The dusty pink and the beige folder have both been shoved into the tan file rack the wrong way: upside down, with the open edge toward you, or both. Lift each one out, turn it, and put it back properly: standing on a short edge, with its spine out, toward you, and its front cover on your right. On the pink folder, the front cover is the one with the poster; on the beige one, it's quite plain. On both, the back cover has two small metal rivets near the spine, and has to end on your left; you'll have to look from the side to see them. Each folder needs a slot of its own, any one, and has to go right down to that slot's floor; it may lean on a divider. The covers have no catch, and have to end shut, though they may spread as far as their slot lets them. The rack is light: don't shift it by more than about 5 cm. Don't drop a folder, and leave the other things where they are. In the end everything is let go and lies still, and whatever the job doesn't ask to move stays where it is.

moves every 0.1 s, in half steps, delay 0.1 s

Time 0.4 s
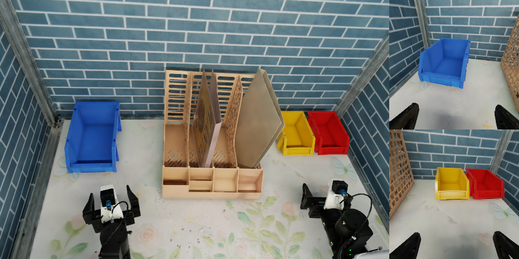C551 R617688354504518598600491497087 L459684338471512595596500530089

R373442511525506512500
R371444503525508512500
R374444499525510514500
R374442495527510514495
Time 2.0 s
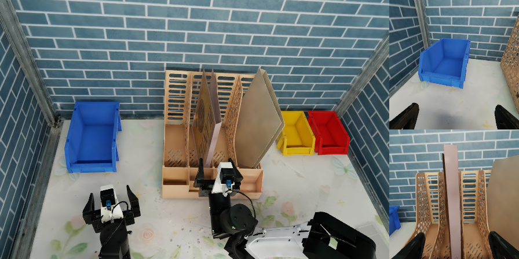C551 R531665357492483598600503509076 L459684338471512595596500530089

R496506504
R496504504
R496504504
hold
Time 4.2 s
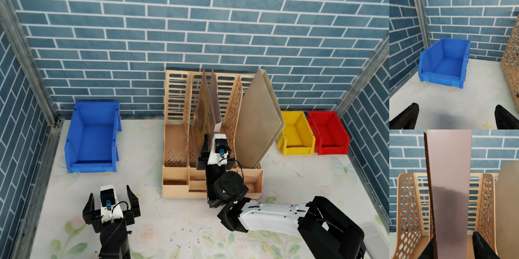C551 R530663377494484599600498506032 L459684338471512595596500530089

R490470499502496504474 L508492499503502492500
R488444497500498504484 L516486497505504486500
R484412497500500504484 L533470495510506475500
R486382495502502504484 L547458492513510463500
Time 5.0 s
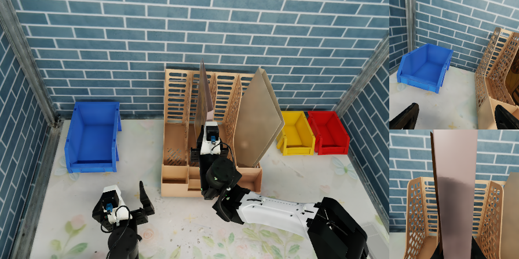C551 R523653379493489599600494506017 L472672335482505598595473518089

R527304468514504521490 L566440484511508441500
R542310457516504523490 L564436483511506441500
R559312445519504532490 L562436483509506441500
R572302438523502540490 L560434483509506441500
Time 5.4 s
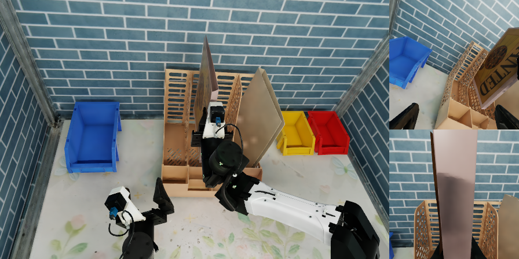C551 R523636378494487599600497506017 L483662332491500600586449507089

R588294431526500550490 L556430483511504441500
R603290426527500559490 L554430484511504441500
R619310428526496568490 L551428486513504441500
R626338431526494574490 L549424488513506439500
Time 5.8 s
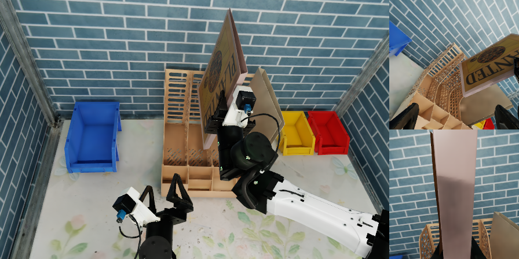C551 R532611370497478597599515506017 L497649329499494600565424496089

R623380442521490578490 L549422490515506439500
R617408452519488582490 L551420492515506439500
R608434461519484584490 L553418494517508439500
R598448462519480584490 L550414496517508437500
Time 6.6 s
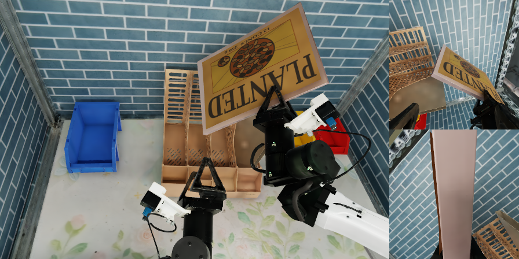C551 R555600362504472596573567516017 L515629328502479598516403479089

R545452448525474582490 L537418517517510443500
R539448445525476578490 L532428523514510451500
R534444449524480566490 L520444528511508465500
R530444450523482556490 L514458529508506475500
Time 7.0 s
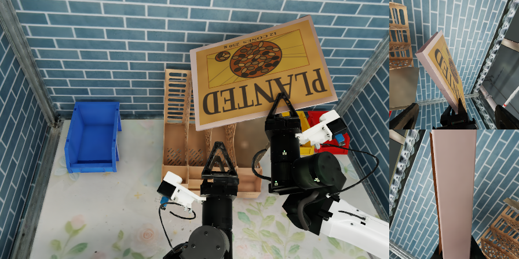C551 R558603359505470595544586525017 L523616331500470595486406470089

R528444456520488544490 L508476519503504486500
R529446462517492532490 L503484512503504492500
R529448466516496525490 L501488506
R531452469514496521490 L501490506
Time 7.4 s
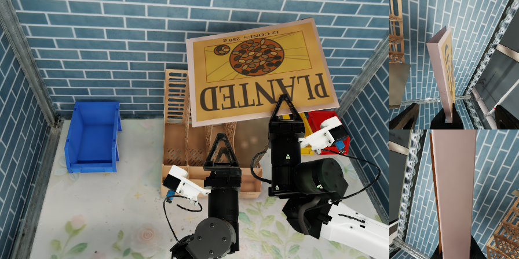C551 R558602357504467594531590530017 L525613333499468595477408469089

R531452469512498519490 L503490506
R529454470513498517490 L503490506
R526456472511498515490 L503492506
R520470482509498511490 L506498504
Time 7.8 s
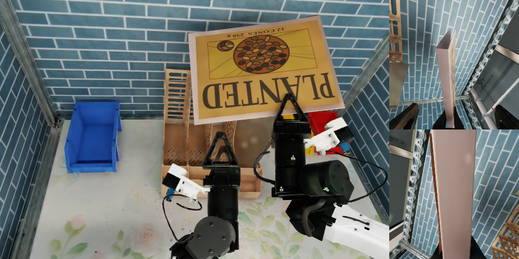C551 R560598354505465593526591533017 L524612334499467595476408468089

R507490493 L506502503
R496508504 L504504502
R489514507497500494490
R489514507497500494490
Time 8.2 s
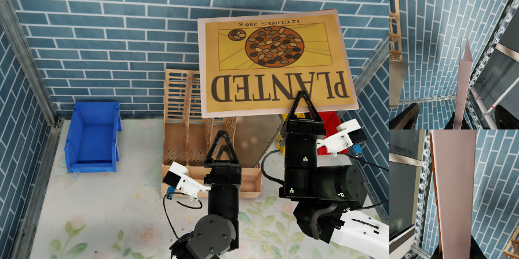C551 R563594352507461592520591537017 L525612334500468595477408469089

R489512507497500494490
R489510507496500496490
R489510507496500496490
R489510507
R494506503
hold
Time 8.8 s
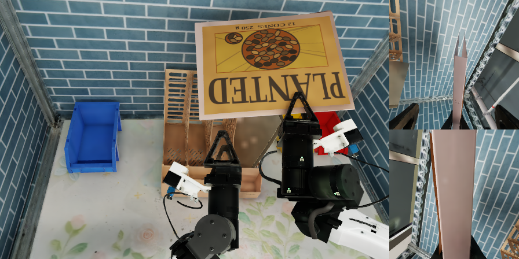C551 R562595353507462592522591536017 L525612334500468595477408469089

R502494498
R502494498
R502494498
R502494498
R504494498
R504494498
R504494498
R504494498 L501492516502498500500
R504494498 L501486534502496500500
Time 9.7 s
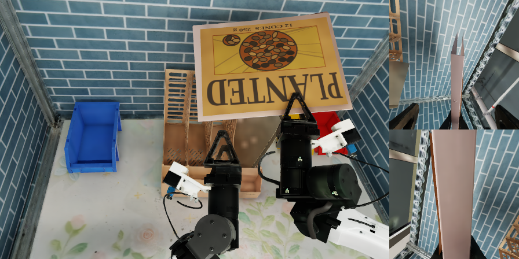C551 R561596353506463593523591535017 L525612334500468595477408469089

R504494498 L500478550504494500500
R504494498 L503476556504496500500
R502494498 L505478555504498500500
R502496498 L508480553504498502500
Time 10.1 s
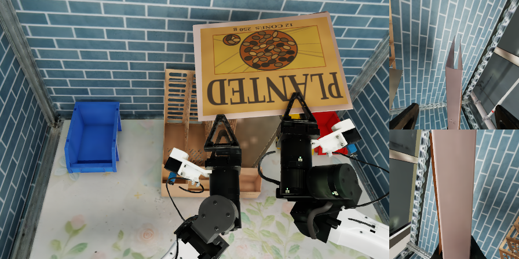C551 R562596353506463593522591535017 L524608343495465594477409465089

R502496498 L508486545
L507490537502500502500
L508494525
L506498519
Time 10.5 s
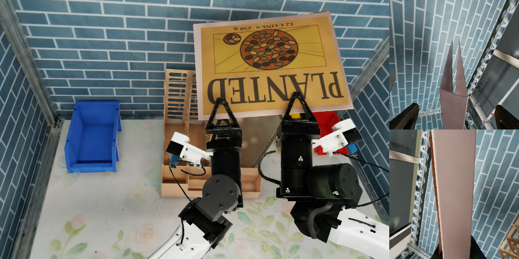C551 R562596353506463592522591535017 L524605350492464593478410463089

L507500511500504502460
L507502507500502502460
L508504503498502504460
L508504501498502504460
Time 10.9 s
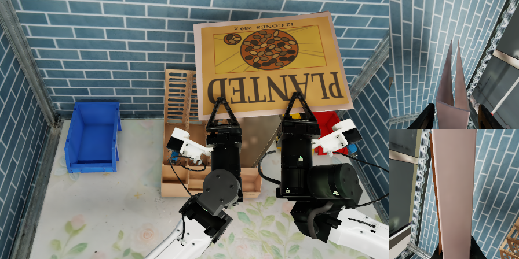C551 R562596353506463593522591535017 L524604352492463593478410462046

L506504501498502502460
L506502501500502502478
L506500499500502502483
L506502499500502502483
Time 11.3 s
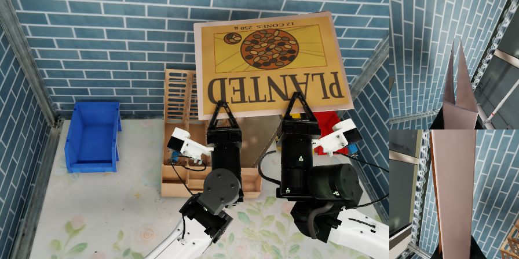C551 R562595353506462592522591536017 L524605352493464593479410463018

L504500498500502502483
L504500498
L504502498
L504500498
L504500498
L504502498
L504500498
hold
R500502500500500498540
R500502500500500498540
R499520468499500494540
R491546441493500487531 L492488495507500493490
R491582423487500469525 L485486491506494501490
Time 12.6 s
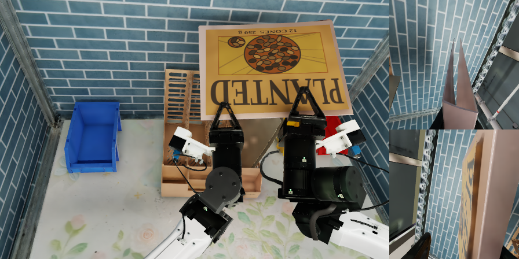C551 R562594350506460592520590538068 L526606353496466594482408466018

R496608427478504450511 L479484484505490510490
R505622464474510434500 L469476481504484526490
R505622490470512425500 L458462480505478539490
R501626516467510419500 L444444477508474549490
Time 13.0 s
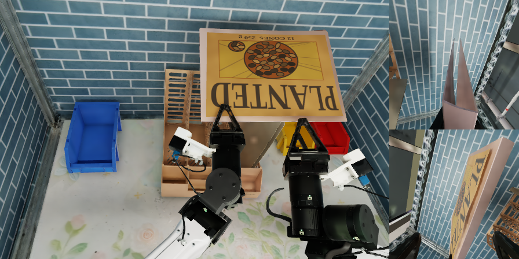C551 R563603337498464593533588534086 L526608353497468595494406467018

R495636530463508413500 L434434474509472555490
R494646542461506410500 L434438476507470561490
R496652548462502408500 L442446479505470565490
R497660554462500406500 L449458484504470567490
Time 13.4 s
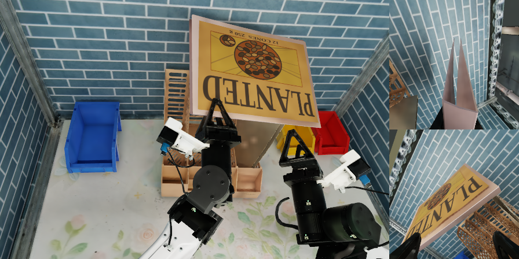C551 R565613339494475597557579524086 L520603351495465594521408467018

R499662554460498408500 L455466486502470568490
R505662559459498410500 L459470486502468568490
R509662563459496412500 L461470485502468568490
R511656563461496416500 L461468485504468569490
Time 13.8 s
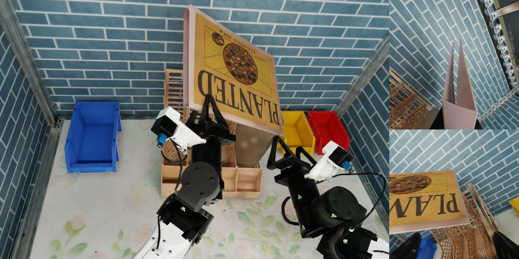C551 R568629348489494599584553512086 L514600351496465594560424474018

R511646557462496423500 L459468484504468569490
R507616541467496437500 L459470484504468569490
R506588529474498450500 L461470485504468569490
R505560516483498466500 L463474485504470569490
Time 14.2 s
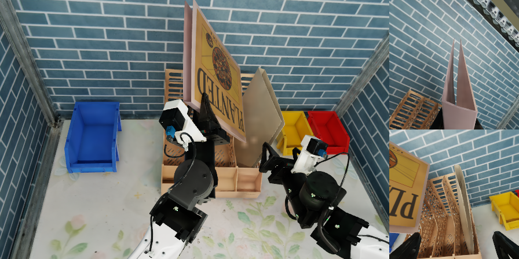C551 R570644356489512599596525508086 L511599351497465594585450485018

R505548510486500477500 L465476485504470569490
R505544508487502483500 L467480485505470563490
R505540506489504487500 L469482485505472557490
R507538507491504489500 L471486485506478543490
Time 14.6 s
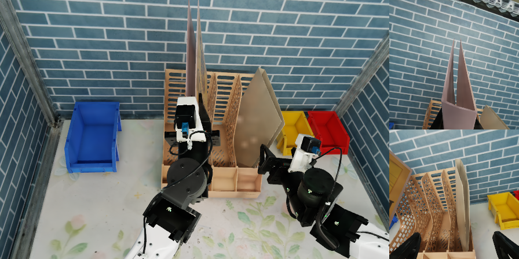C551 R570646357488515598598518509086 L509600351498466594598482496018

R507540507491504489500 L471488485507482533490
R505536506491504489500 L473480484508486519490
R506528503493502493500 L475472482511490507490
R504516500 L478464480512492501490
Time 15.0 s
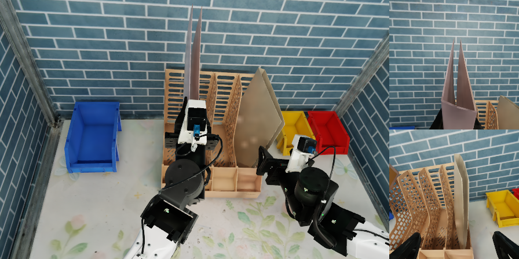C551 R570649357489518598598516508086 L508603352498468595600500502018

R504506500 L478464480512494497490
L478464480512494495490
L476464480513496493490
L477466482513496493490
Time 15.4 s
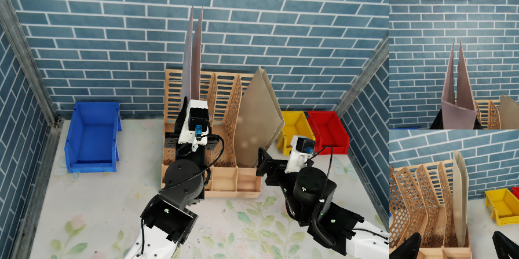C551 R570651358490520597599514508086 L508602351498467594600503503018

L481474486508496495490
L490488495504498496490
hold
L499506506
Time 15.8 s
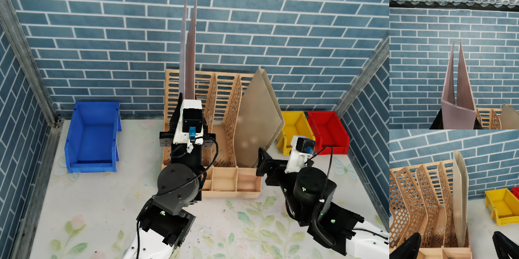C551 R570651358490520597599514508086 L505597349496462592600500504018

L499508506
L499508506
L502508504
L502506504
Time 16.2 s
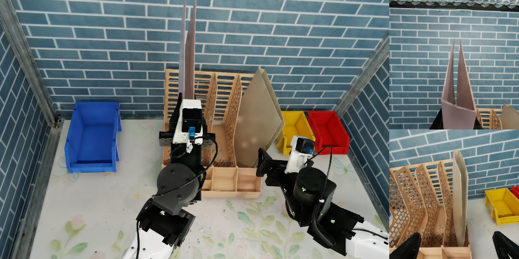C551 R570651358490520597599514507086 L505597349496462592600500504018

L502506504
L504506504
L504506504
L504506504
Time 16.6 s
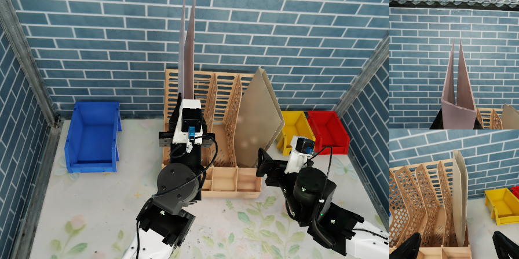C551 R570651358490520597599514507086 L505597349496462593600500505018

L504504502
L502502502
L502502502
hold
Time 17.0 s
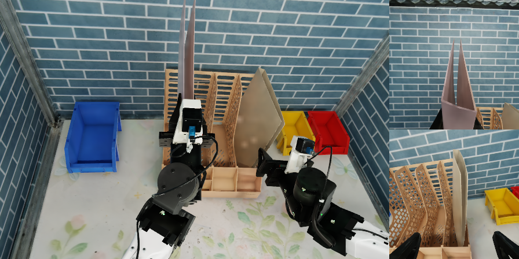C551 R570651358490520597599514507086 L505598349496463593600500505018

hold
hold
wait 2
L500520504504500498490
L497542510508498499490
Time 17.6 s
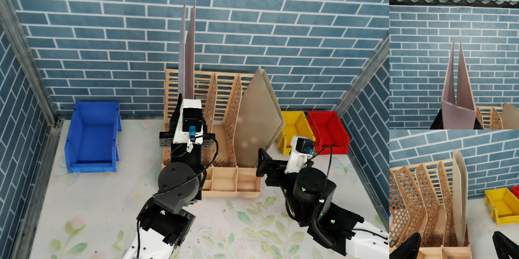C551 R570651358490520597599514507086 L505598349496463593600500505018

L497580516508498499490
L496606520508498499490
L497606514508500499490
L496590502512502497490
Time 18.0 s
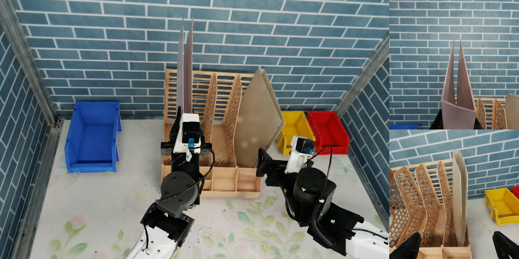C551 R570651358490520597599514507086 L505614353495465594600501506018

L494558499510502495490
L492534501507502493490
L491512515497502492490
L490506525487502493490
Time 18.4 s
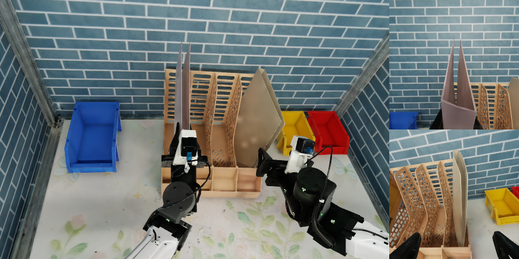C551 R570651358490520597599514507086 L505628356494468594600501507018

L493512540476502496490
L496512550470504497490
L497520558464504497490
L499534564460504499490
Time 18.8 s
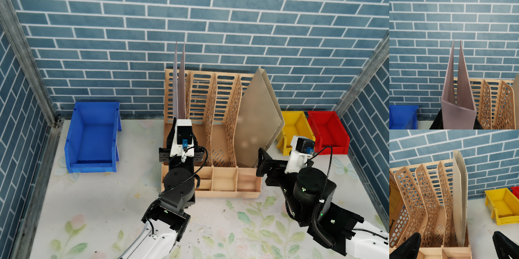C551 R570651358490520597599514507086 L503629362493478597600499507018

L502564566460504499490
L504594567462504501490
L504610550472504502490
L503606536482504500490
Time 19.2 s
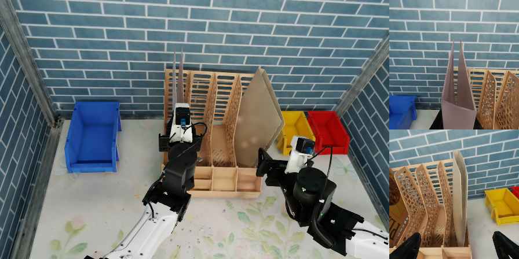C551 R570651358490520597599514507086 L503637372493494600600499507018

L502576518492502499490
L499554508
L498526502504500498535
L496510498506500499535
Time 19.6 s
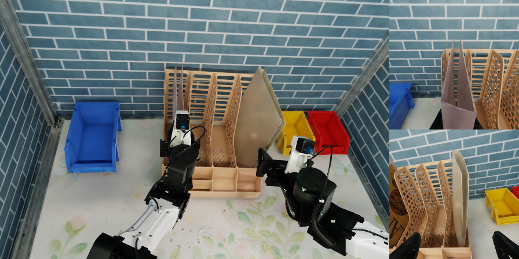C551 R570651358490520597599514507086 L504650376494502600600501506021

L494502497504500498527
L494518497
L496528498494500503500
L494530497492500503500
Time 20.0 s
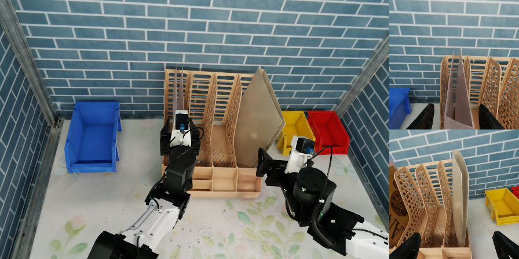C551 R570651358490520597599514507086 L504647376495496600600498505051

L496530498492500503500
L498524476494500503500
L502516452494502503500
R498502496 L509494412499510514500
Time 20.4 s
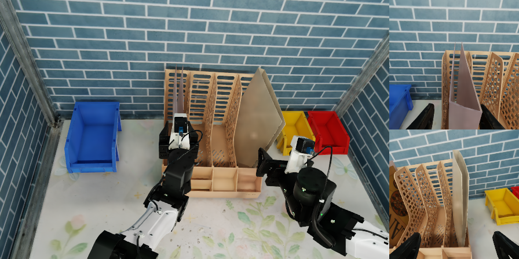C551 R570651358490520597599514507086 L503652374495500600600499505051

R495506490 L516452385508518521500
R491510483500500498496 L527418390515532531500
R488510477502500496500 L534410409517542542500
R483510468503498494495 L539418437514548551500
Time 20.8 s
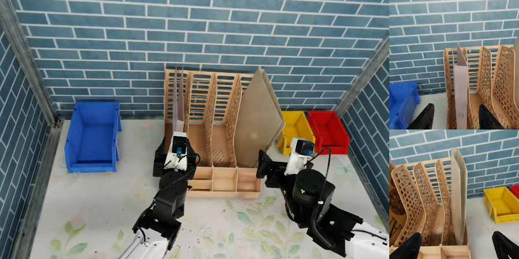C551 R570653357491521597599513507084 L503646358504496600600508497051

R481508464503498494500 L540440449509550559500
R488500457503500490500 L537448461507550563500
R492492451505500488500 L541442463509552563500
R508470457505500486495 L545424462513554561500
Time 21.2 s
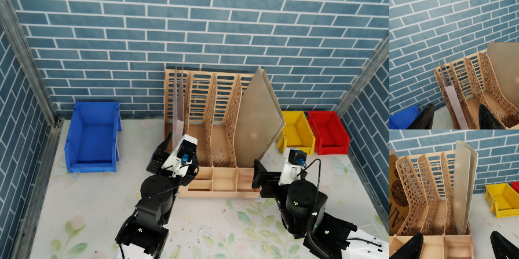C551 R567656351490522597599509508080 L506635351527493596592533477051

R525456466503500486500 L546416458515556559500
R535452491501502488500 L542418453515556559500
R535456509499500492500 L540426451515556557500
R524470530496500496500 L534436449515558557500
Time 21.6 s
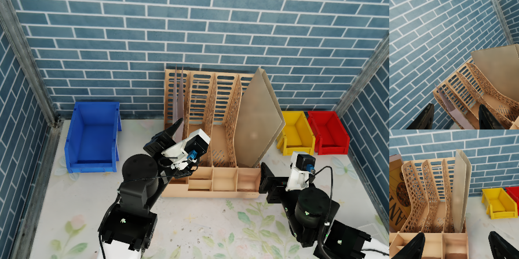C551 R570651347491519598599506508076 L510620347551495586571558461051

R511478541496498500500 L531444448515558556500
R493488540496494502494 L524464460512554551500
R482500541496492502494 L521486470508548547500
R479506536496492502500 L518508477501540538500
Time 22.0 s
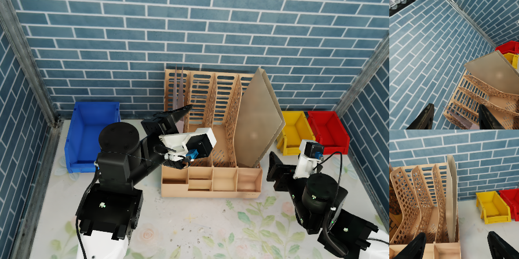C551 R575648353495520598600507504072 L512606342570501571544578456051

R479500532498492504500 L516514479499532530500
R480490528501492506500 L512512481498522520500
R480484526503492506500 L510510483497514512500
R480482522503494506500 L505506486497508506500
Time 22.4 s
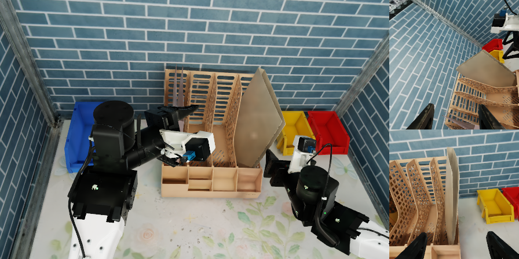C551 R574652358494523597600506504070 L513607340578510561526584452051

R480482520503494506500 L505502492498504504500
R483480515503494506500 L503498494
R485478509504494504500 L502496496
R485478507504494504500 L502496496
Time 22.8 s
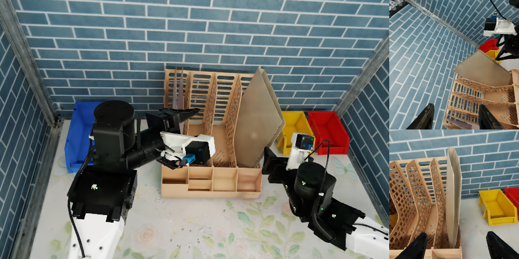C551 R573652360494523597600507505070 L513608339579512559523584451051

R486478505504494504500 L502498498
R488478505504496504500
R488480505504496504500
R490484505504496504500
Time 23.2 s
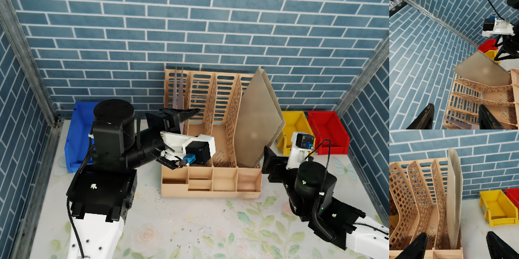C551 R573651360493522597600508506070 L513607339580513559523584451051

R492494503
R496500502
hold
hold
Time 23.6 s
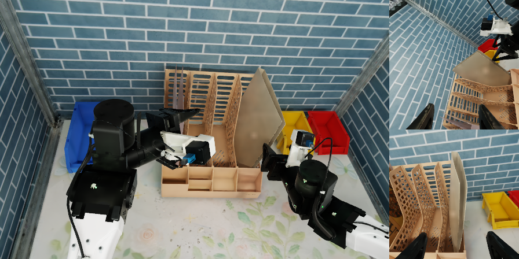C551 R572650361491521597599509507070 L513607339580513559523584451051

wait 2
R504504522
R506508543500498500500
R506514567500496502500
R500518576500492502500
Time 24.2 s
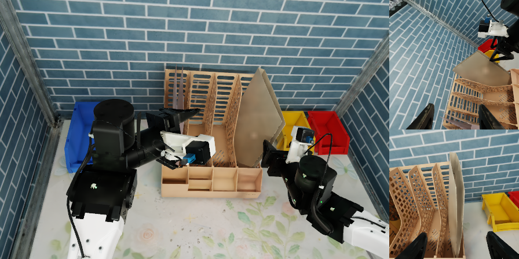C551 R573651365492521597599510506070 L513607339580513559523584451051

R490514567502490502500
R485508555504490502500
R483502533504490500500
R486496521504492500500
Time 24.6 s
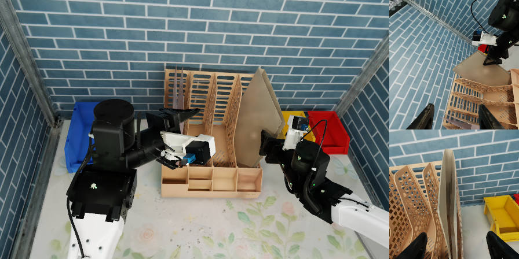C551 R574654377490522597599511508070 L513607339580513559523584451051

R491494509502494500500
R494496503
R496500502500498498460
R498504502500498498460
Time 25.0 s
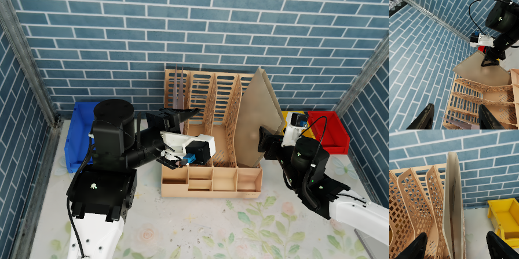C551 R572653379488521597599512510061 L513607339580513559523584451051

R498504502500498498460
R498504502500500498469
R492476499500502496479 L498498498
R484448497499504492489 L494498497500502500500
